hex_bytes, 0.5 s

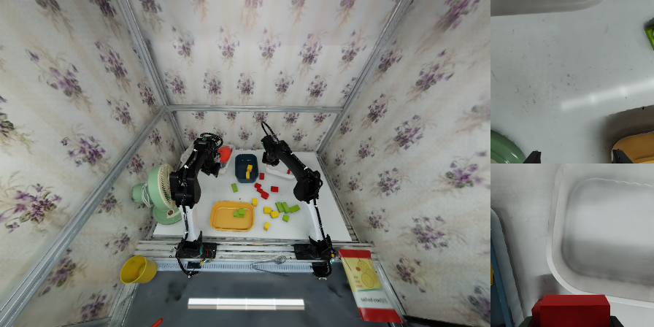R 175 712 646, 7 90 43, 98 2 -20, 42. L -186 699 523, 1 100 -1, 96 -1 -28, 43. Camera 854, 1 75 66, 100 -2 0

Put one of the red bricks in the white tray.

9DE9D3A4085887077EFFF80080080080080080085E
